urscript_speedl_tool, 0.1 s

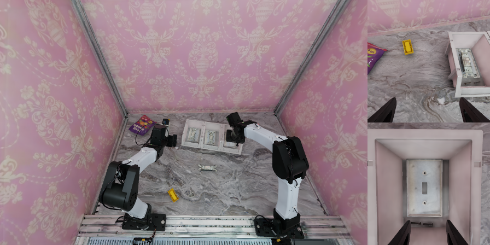R 277 821 568, 8 92 39, 98 -1 -20, 44. L -112 757 559, 18 59 79, 97 0 -22, 80. Camera 897, -2 76 65, 100 3 0

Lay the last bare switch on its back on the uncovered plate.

speedl(in_tool([-0.074, -0.003, -0.143, 0.06, 0.05, -0.07]), a=5) # right
rq_move(135) # right
speedl(in_tool([0.000, 0.000, 0.000, 0.00, 0.00, 0.00]), a=5) # left
rq_move(35) # left
